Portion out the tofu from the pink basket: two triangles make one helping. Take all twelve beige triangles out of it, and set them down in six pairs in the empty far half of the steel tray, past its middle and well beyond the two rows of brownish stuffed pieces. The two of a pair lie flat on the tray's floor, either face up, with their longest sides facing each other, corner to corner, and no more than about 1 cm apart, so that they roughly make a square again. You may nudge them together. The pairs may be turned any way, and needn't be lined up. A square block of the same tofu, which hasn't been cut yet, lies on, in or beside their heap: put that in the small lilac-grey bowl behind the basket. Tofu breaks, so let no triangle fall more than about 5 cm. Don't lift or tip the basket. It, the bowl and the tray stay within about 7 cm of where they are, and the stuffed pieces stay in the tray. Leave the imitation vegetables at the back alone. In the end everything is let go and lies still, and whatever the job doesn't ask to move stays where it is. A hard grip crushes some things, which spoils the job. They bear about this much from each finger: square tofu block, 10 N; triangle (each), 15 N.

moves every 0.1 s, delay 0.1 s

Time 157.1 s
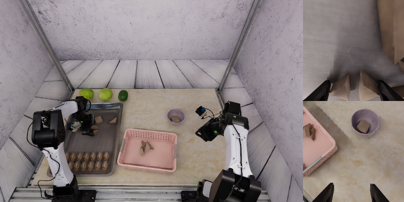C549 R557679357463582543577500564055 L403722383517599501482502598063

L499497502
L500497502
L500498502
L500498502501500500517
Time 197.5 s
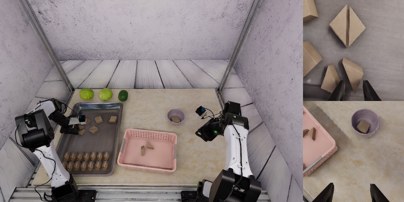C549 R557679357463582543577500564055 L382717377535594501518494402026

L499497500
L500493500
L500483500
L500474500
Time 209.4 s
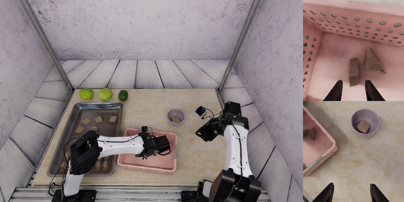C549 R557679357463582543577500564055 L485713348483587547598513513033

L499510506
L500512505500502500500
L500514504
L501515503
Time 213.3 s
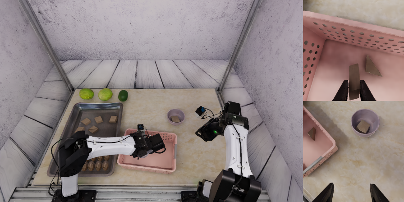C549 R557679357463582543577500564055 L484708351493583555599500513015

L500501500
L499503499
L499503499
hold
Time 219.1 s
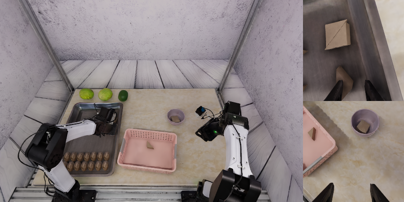C549 R557679357463582543577500564055 L435717382505588548598505480031

hold
hold
hold
hold
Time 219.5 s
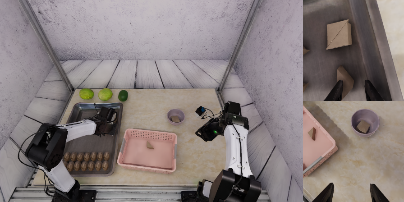C549 R557679357463582543577500564055 L435717382504588548598506481031

hold
L501496500
L501493500
L502480500500499499500
L504469499500497499500
L512451494500490497500
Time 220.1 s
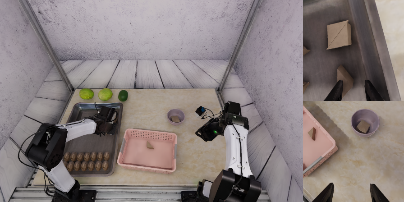C549 R557679357463582543577500564055 L435716382503588547598506481031

L518437488500483496500
L532444477500477495500
L539460467499472495500
L546485456497468495510
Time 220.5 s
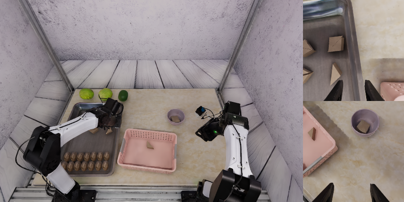C549 R557679357463582543577500564055 L447698381502587550600501493031

L549498454496465496510
L550506457497463497505
L550508460499462497500
L545515462501461497500
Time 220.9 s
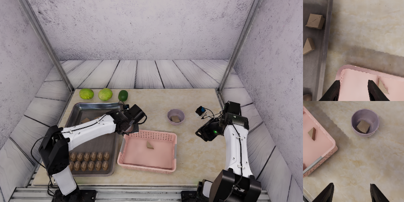C549 R557679357463582543577500564055 L470694368496588548598495517041

L541521465503461497500
L531535470503463498500
L525545474504465499500
L510541484503472501500
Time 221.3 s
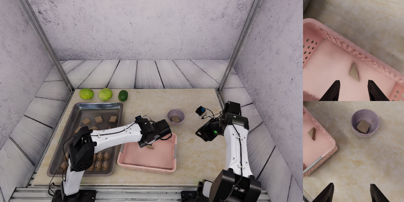C549 R557679357463582543577500564055 L491702357488588547588488546041

L501532494503479501500
L490517502503486502500
L488508505503491502500
L488504505502495503500
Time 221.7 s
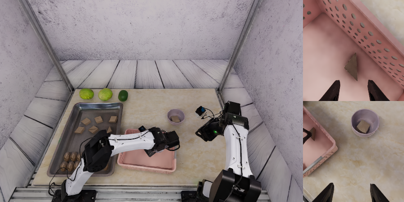C549 R557679357463582543577500564055 L495712353481587545578486561041

L489504504501497504500
L489504504500498504500
L489504504500498505500
L489504504500499505500
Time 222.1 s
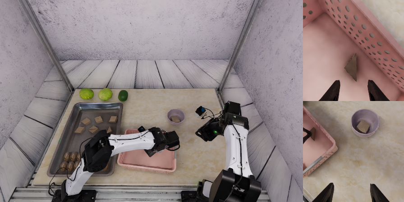C549 R557679357463582543577500564055 L495712353481587546576484563041

L489504504500499505500
L489504503500499504500
L491503501499499504500
L493503498499500503500
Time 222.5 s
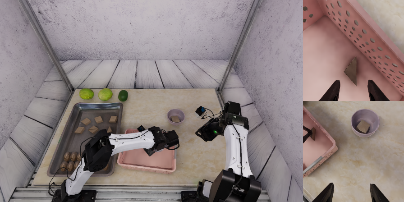C549 R557679357463582543577500564055 L494712355479586546576485564041

L495503497499500503500
L497502498
L498502498
L499502498
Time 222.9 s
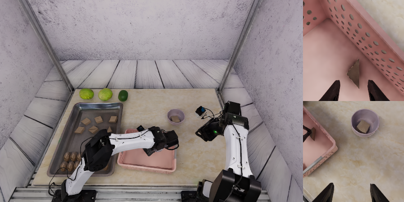C549 R557679357463582543577500564055 L493713354477586546576487564041

L499502499
hold
hold
hold
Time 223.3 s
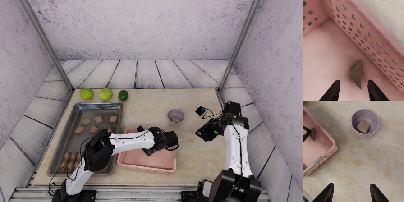C549 R557679357463582543577500564055 L492713354476586545576488564041

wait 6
L501501501
L502502502
L502506504
L501510506
L501514507
L500516507
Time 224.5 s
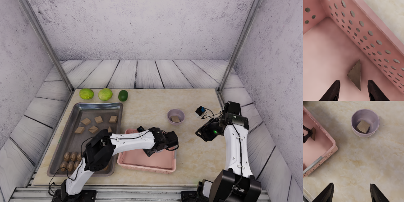C549 R557679357463582543577500564055 L493715355476586545576487564041

L500515507
L499513507
L500510506
L500507505
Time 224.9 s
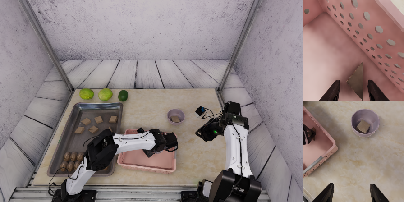C549 R557679357463582543577500564055 L492719355476586545575487564041

L501504504
L500502504
L500502503
L499502503
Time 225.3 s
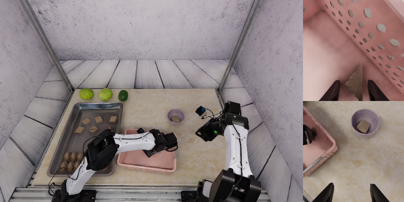C549 R557679357463582543577500564055 L492720356477586546575486564041

L499502503
L499501503
L499501502
hold
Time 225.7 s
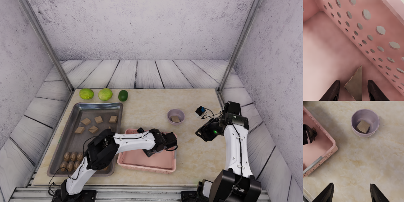C549 R557679357463582543577500564055 L492721357476586545576487564041

hold
hold
L501500500500501500481
L501500500500501500481
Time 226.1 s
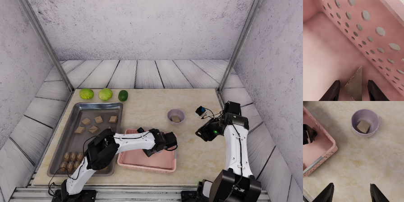C549 R557679357463582543577500564055 L492721357476586545576487564037

L501499499500500500490
L500500499
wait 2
L500496499500500499500
L500492499
L500480500504500494500
L501468500507500490500
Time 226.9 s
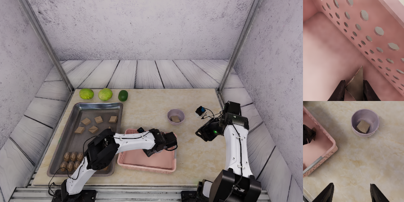C549 R557679357463582543577500564055 L492721357477586546576487563024

L501462500509500488500
L504458502510500487500
L508464505509500489500
L508473504507499491500
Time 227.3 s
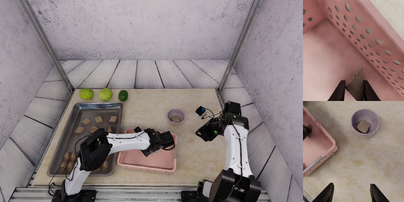C549 R557679357463582543577500564055 L490714357483585550575479562024

L507481503505499494500
L505484502504500495500
L505484502504500495500
L505484501504500495500
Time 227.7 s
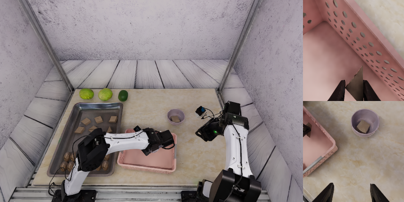C549 R557679357463582543577500564055 L491714357483585551575477562024

L504484501503500496500
L503487501502500496500
L502493501
hold
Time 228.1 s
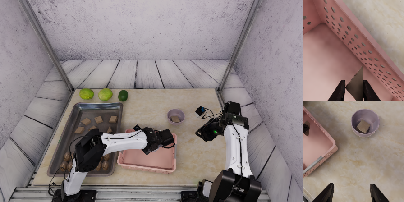C549 R557679357463582543577500564055 L492710357487584553574472562024

L500502500
L499502500
L499502500
L499502500
L499502499
L500502499
L500502499
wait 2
L499491500499502501500
L498480500499505502500
L493459502498511503500
L490438504497517503500
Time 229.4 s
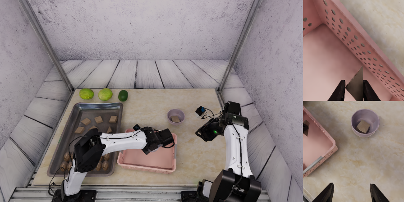C549 R557679357463582543577500564055 L491708357487584553576475559024

L470439514497521502500
L451452521496523502500
L431478525495524505500
L429496527495527506500
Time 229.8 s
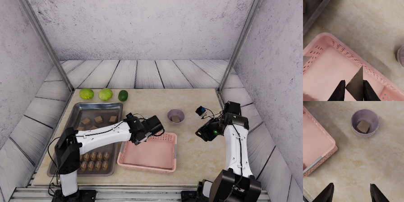C549 R557679357463582543577500564055 L479691361494584553584476549024

L435502529496530505500
L441499531498532503500
L444494533501533500500
L444493534502534500500
